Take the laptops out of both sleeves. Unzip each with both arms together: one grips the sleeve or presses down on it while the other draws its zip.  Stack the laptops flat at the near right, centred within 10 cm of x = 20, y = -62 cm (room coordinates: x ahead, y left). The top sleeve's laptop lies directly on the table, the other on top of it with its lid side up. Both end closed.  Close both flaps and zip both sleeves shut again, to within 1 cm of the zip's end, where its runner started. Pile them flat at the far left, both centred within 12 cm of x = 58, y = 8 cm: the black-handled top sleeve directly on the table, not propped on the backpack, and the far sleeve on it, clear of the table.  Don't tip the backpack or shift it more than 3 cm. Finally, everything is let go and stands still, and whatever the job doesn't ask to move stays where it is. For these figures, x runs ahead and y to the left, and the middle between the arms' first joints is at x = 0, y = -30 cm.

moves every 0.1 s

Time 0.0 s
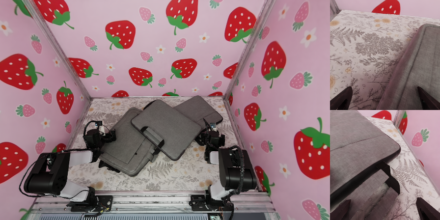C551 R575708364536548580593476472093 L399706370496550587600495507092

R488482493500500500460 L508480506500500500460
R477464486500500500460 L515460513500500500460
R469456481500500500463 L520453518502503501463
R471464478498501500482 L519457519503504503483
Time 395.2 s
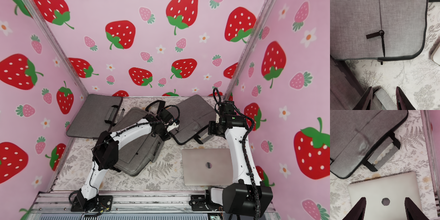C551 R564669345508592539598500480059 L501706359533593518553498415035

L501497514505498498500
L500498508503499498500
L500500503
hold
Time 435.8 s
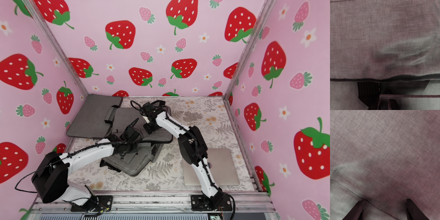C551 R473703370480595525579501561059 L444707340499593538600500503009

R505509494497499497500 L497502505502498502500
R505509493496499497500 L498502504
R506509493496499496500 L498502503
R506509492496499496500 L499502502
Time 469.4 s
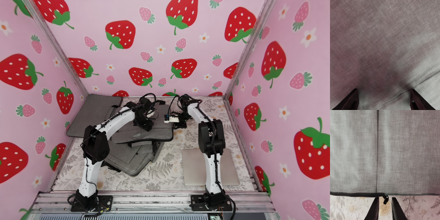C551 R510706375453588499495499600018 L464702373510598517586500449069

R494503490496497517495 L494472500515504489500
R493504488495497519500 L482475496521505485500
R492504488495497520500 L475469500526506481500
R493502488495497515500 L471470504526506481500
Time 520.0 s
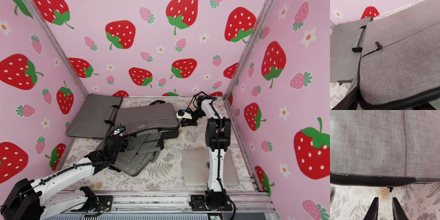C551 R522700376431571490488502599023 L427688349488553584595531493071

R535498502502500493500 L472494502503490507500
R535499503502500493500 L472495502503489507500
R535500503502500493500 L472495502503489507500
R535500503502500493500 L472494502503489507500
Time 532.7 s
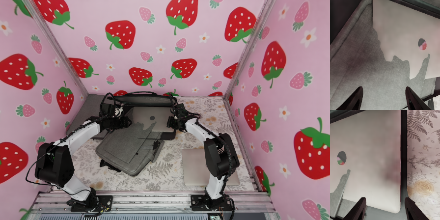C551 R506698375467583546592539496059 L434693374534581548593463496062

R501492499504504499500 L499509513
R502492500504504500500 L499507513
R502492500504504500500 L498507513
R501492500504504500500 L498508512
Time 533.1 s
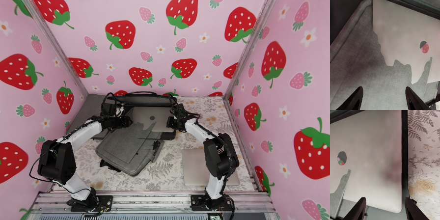C551 R506698375468583546592539495059 L435694377534580549593463496062

R501492499504503499500 L498507509
R502492499504503499500 L498506507
R503493500504503499500 L498504506
R504492500504503499500 L498504505
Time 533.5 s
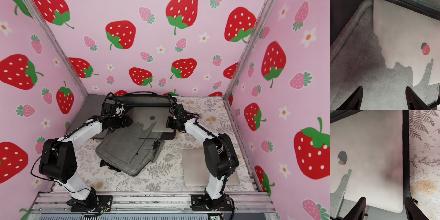C551 R505698375468583547592539494059 L435695378534580549593463496062

R504492500504503499500 L498504505
R503493500504502500500 L498504505
R501494501503501500500 L498504503
R500498501 L499504500
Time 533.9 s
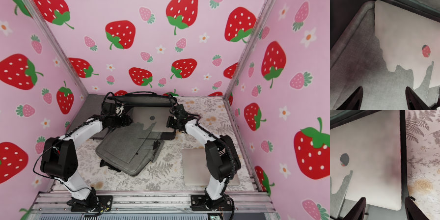C551 R506696375469581550592538494059 L434696379535580549592462496062

L500502498
L500501498
L499501498
L499501498
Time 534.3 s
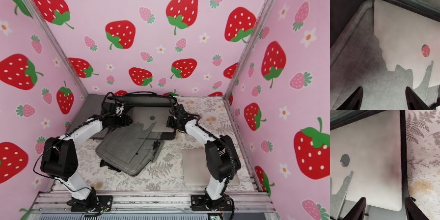C551 R506696375470581551592538494059 L435696379536580548592461496062

L499501499
hold
hold
hold
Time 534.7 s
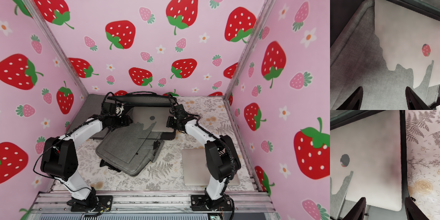C551 R506696375470581551592538494059 L434696379536581547592461496062

R499507499 L499509501
R498511499 L499516502
R498512499 L500518502
R497512501 L501520500
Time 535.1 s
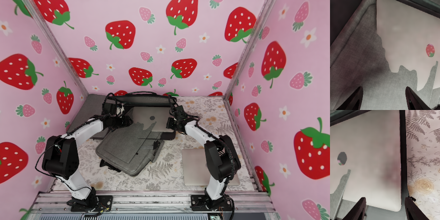C551 R506698374470581550592538494059 L434699379535581547592462497062

R497512502 L502518499
R497514502 L502515500
R498513502 L502511500
R498513502 L502511500
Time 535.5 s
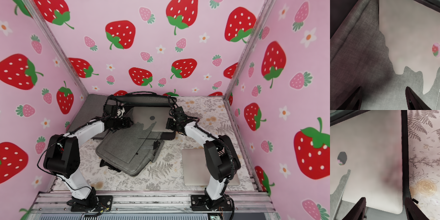C551 R505699374469580551592539495059 L434702379535581547592462497062

R499514502 L503512499
R499515501 L503513498
R500516501 L502513498
R500516501 L502512498
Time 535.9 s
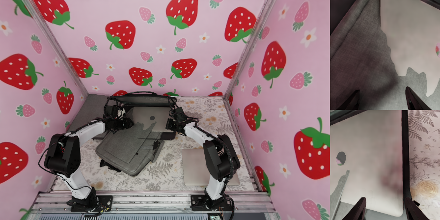C551 R505700375469580552592539495059 L434704380535581547592462497062

R500514501 L503510498
R500512501 L502508497
R500511501 L502507497
R500511501 L502506497
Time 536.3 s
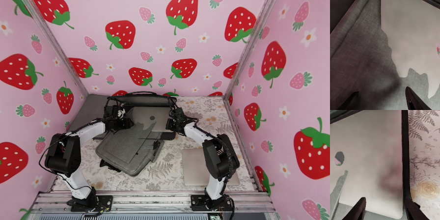C551 R505702375469580551592539495059 L434705380535581548592462496062

R500509500 L502506497
R500505500 L502507497
L502506496
L501506496
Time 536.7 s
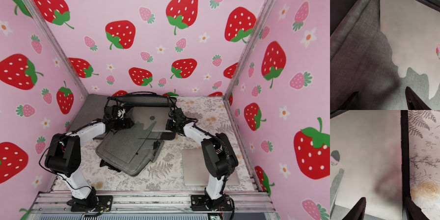C551 R505703375469581550592539494059 L435705381536579549592461496062

L500506495
L499506494497499500500
L499506494497499500500
L499505494497499500500
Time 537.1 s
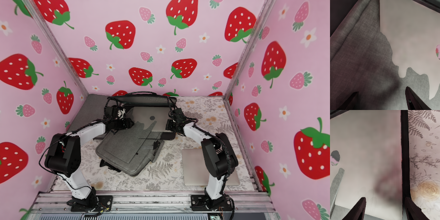C551 R505703375469581550592539494059 L435705381536579550592461495062

L499505494496499501500
L499505494496499501500
R498501500 L499505495496499501500
R496502500 L499504495497499500500
R493502501 L500503496
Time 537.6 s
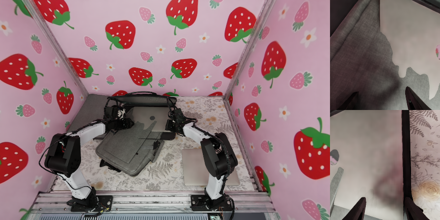C551 R504704375470581550592538494059 L435705381536579550592461495062

R491501501 L500502496
R492500502 L500502496
R491499502 L500502496
R489498503 L500501496
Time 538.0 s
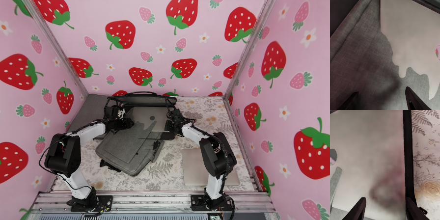C551 R503705375471581551593537493059 L435705381536579550592461496062

R488498502 L500501496
R486498502 L500501496
R484499501 L500501496
R484498501500498503500 L499501496
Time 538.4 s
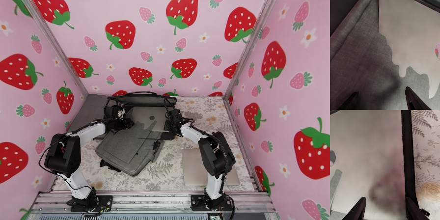C551 R502705375474581552593535492059 L435705381536579550592461496062

R486498500500498503500 L499500497
R487498499499498504500 L500501498
R487498499499497504500
R487498499499497504500
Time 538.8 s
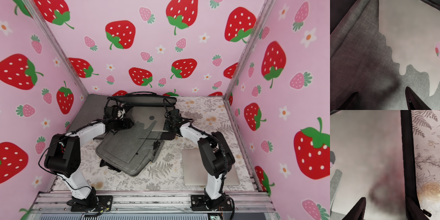C551 R502705376474581552593535491059 L434705380535580549592461497062

R487498499499497504500
R488498499499497504500
R490498498499497504500
R492499498499498503500
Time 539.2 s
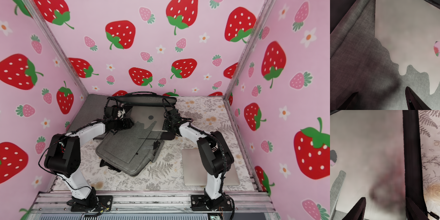C551 R500705376472581552593536492060 L434705380535580549592461497062

R495499498
R497499499
hold
hold
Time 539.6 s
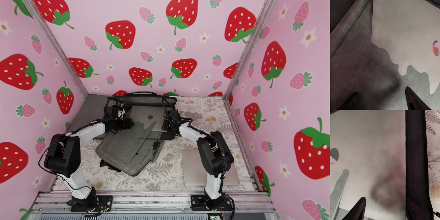C551 R499705375470581551592538493060 L434705380535580549592461497062

hold
hold
R492500501 L504500500
R482500502500503499500 L508500500
R479500503 L513500500
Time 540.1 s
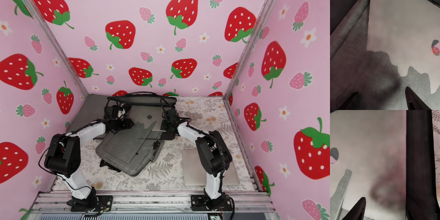C551 R497705376472582551593537492060 L434705380533580549593462498062

R480500502 L518500500
R477499501 L522499499
R473498501502498503500 L527499499500503497500
R474497500502497505500 L527497499500505495500
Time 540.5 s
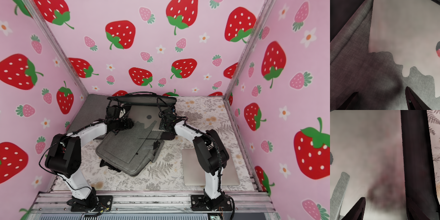C551 R496705377479583551594532487061 L434706380527582551594467502062

R474495499502496506500 L527496498500506494500
R474491497502495507500 L527492497500507493500
R474486496502495507500 L527487495500507492500
R474482492502495507500 L526483491500507492500
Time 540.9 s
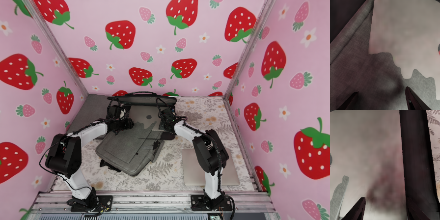C551 R496705377480583552594531487061 L434706380525583550595469503062

R474478487502495507500 L526479487500507491500
R473476477502495508500 L525477477501507491500
R473474467502495508500 L525475468502508490500
R474475458503495508500 L526476461504508489500
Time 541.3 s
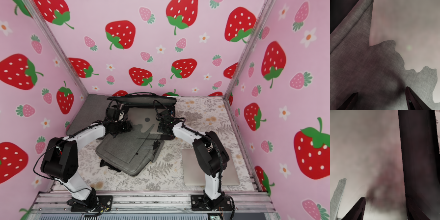C551 R494705372480585549595530487061 L432706373523586546596471506062

R475475455504496509500 L528476460505509489500
R478474470506497509500 L530476476507509488500
R479474476507498510500 L531476481508509487500
R479476480507499510500 L531476486509509486500
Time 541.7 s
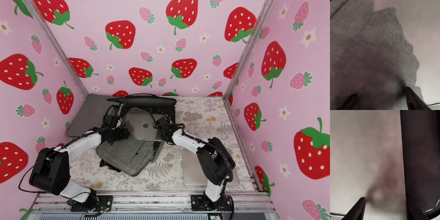C551 R492705359480586546595528488061 L430706360521588544596474507062

R479476479508498510500 L531476484509509486500
R479476484508498511500 L531476489508508486500
R479476488507498511500 L531477492508508486500
R479477491507499511500 L531477494508508486500
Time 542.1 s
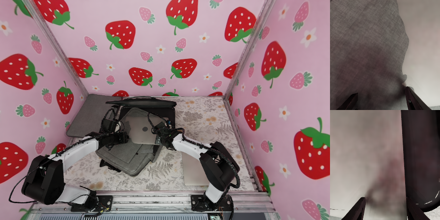C551 R492705351481586547595527488061 L430705353521587545596474506062

R479477492507498511500 L531478494508508486500
R479477492507498512500 L531478496508509486500
R479477493507498512500 L532478497508509486500
R479477494507498512500 L531478497507509486500
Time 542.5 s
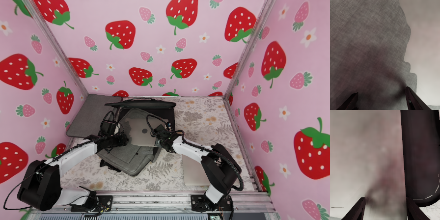C551 R492705348482586547595527488061 L429705350521587545596474506062

R478477494507498512500 L531478497507508486500
R478477496507498512500 L531479498507508486500
R479476499507498512500 L531478501507508486500
R479476501507497512500 L532478503507509486500
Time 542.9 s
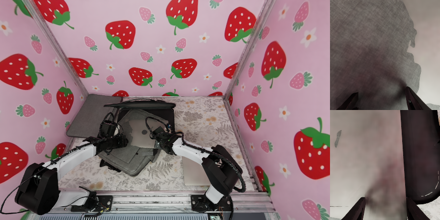C551 R491705346482586547596527487061 L429705348521587545596474506062

R479476503507497512500 L532478505507509486500
R479476503507497512500 L532478505507509486500
R479476503507497512500 L532478505507509486500
R479477504507497512500 L532478505507509486500
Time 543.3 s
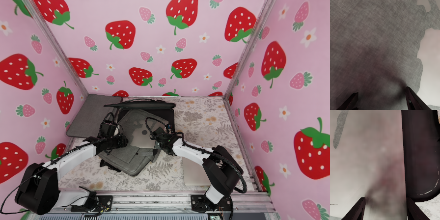C551 R491705345482586547596527488061 L429705348520587545596474507062

R479477506507498512500 L532478505507509486500
R480477506507498512500 L532478505507509486500
R480477506507498512500 L532478505507509486500
R479477506507497512500 L532478505507509486500
R479477507507497512500 L532478505507509486500
R479477507507497512500 L532478505507509486500
R479477507507497512500 L532478505507509486500
R500500500500500500500 L500500500500500500500
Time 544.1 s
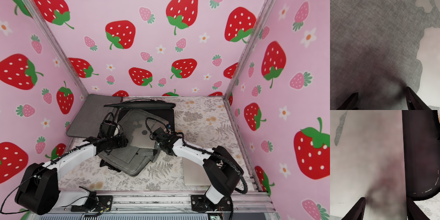C551 R491705344481586547595527488061 L429705348520587545596474507062

R500500500
L502499501
R502499504 L505498501
R503498505 L506497501501502497500
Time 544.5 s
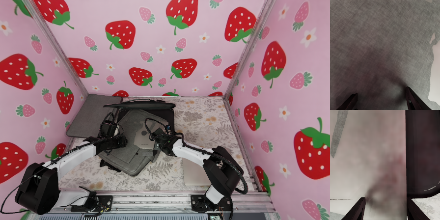C551 R490705343480587546595528488061 L428706348518587545597476508062

R504498506 L507496501501502497500
R504498506 L507496502501502497500
R508491500503501502500 L503494502501506494500
R512484494504501505500 L499491502501510491500
R513481500501499508500 L498490503501514489500
R515481509498499508500 L497488504501516489500
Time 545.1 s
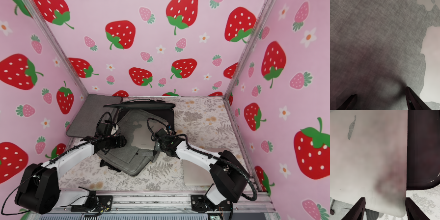C551 R489700342471584546592537491061 L427705348527587542595469502062

R515492521494498506500 L498488507500515490500
R517501525492498502500 L498489511499513492500
R514506518493497499500 L499489512501510494500
R513514511492496496500 L499490517501508495500
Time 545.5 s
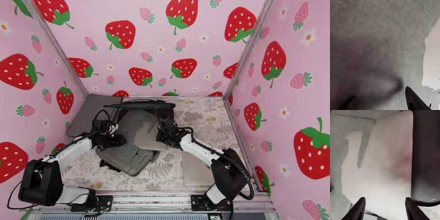C551 R490695350461581543588547491061 L427705347539586531592460495062

R515518508492497495500 L499490521501507496500
R516517509492498495500 L499490525501506496500
R518517509493499494500 L498491525503504497500
R517518504494499493500 L498492526506504498500
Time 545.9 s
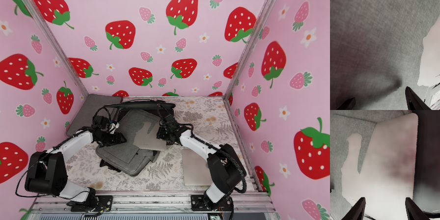C551 R490696354458582539587549492061 L428705348544587521589455496062

R515519500495500493500 L498493527507503499500
R516520498495501492500 L499493527509503499500
R516520499496501492500 L499495529510503499500
R516522499496502492500 L500496531510503499500
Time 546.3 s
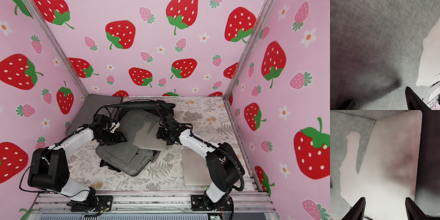C551 R489698354457582537587549493061 L428705349546587517589454497062

R516521500497502492500 L500496531510503500500
R516519499497502492500 L499497530511502500500
R517519499497502492500 L497497528513502501500
R517519498496502492500 L497497528513502501500
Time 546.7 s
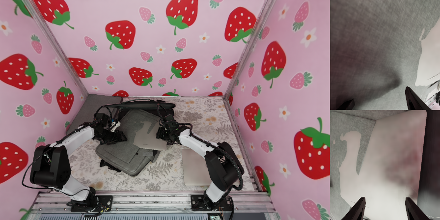C551 R489698355457582538587549493061 L429705350547587515588453497062

R518519498496502492500 L497497528513502501500
R518519497496502492500 L497497528513502501500
R517516497496502493500 L497497528513501501500
R515513496497502494500 L497497528513501501500
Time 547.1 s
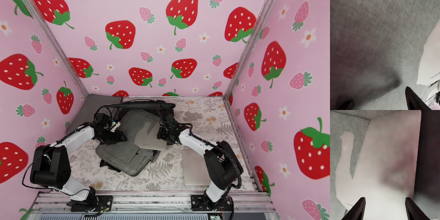C551 R491700355459584537588547492061 L429705350547587515588453497062

R511511496497501495500 L497497528513501501500
R507508496498501496500 L496497528513501501500
R506507496498501497500 L496497528513501501500
R504506496498501498500 L496497528513501501500
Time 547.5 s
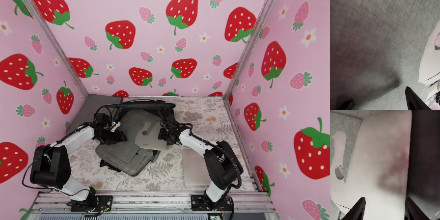C551 R493702354463586536590543491061 L429705350547587515588453497062

R502504497 L497497527513501501500
R498498501 L497497527513501501500
R497494504 L496497528513501501500
R496494504 L496497528513501501500
R496494504 L496497528513501501500
R496494504 L497497527513501501500
R497494504 L497497527513501501500
R497495503 L497497528513501501500
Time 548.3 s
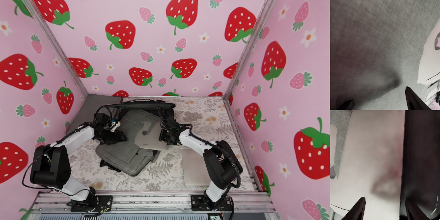C551 R494704353464587534590542490061 L429705350547587515588453497062

R497495503 L496497528513501501500
R497495502 L496497528513501501500
R498496501 L496497528513501501500
R498496501 L497497527513501501500
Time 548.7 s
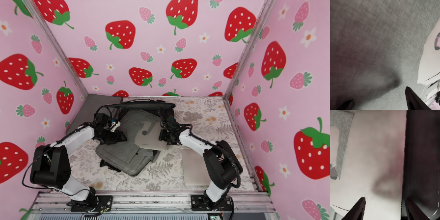C551 R494704354463586535590542490061 L429705350547587515588453497062

R498496501 L497497527513501501500
R499497501 L496497528513501501500
R499497501 L496497528513501501500
R499497501 L496497528513501501500
R499497501 L497497527513501501500
R499497501 L497497527513501501500
R499498500 L497497527513501501500
L496497528513501501500
R500500500 L500500500500500500500
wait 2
L499500502
L495497501
L490495500
L486491500
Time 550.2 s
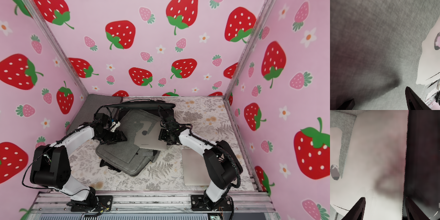C551 R493703354463586536590543490061 L429705349548587515588452497062

L484486500
L486484506507501502500
L490481516514501504500
L494481525519501505500
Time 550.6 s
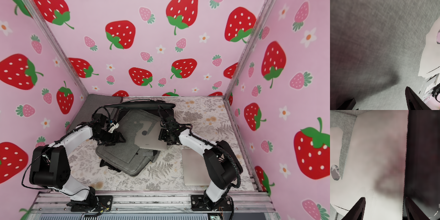C551 R493703354463586536590543490061 L427704347549587511587451499062

L495481531522501506500
L495482533521501506500
L496483537522500505500
L496483538521499503500
